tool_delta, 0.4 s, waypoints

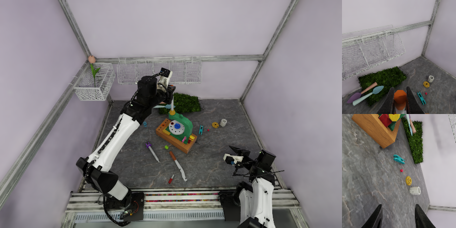R 337 759 341, -47 43 77, 24 -78 57, 42. L 3 446 523, 55 25 80, 82 -2 -57, 14. Camera 888, 0 78 63, 100 0 0

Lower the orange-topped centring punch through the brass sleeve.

R500500500500500500501 L484500505499500500499
